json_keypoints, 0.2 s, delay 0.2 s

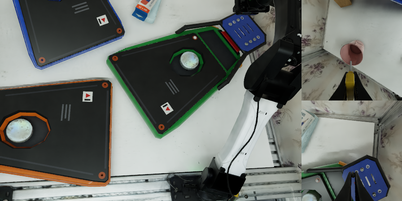R 538 -446 136, 43 1 -90, 8 -100 2, 10. L 484 399 197, 32 6 -95, -86 -41 -31, 12. Camera -11 -5 735, 35 -20 -92, -7 -98 19
{"right": {"points": [487.0, -447.7, 243.9, 537.3, -431.0, 135.2, 539.6, -460.9, 135.9]}, "left": {"points": [445.5, 392.2, 310.6, 470.3, 392.6, 192.1, 497.3, 405.5, 202.0]}}

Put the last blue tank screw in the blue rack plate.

{"right": {"points": [481.3, -462.9, 225.8, 526.0, -446.7, 115.0, 528.3, -472.0, 115.1]}, "left": {"points": [445.7, 392.2, 310.8, 475.3, 395.0, 194.1, 492.5, 403.2, 200.4]}}
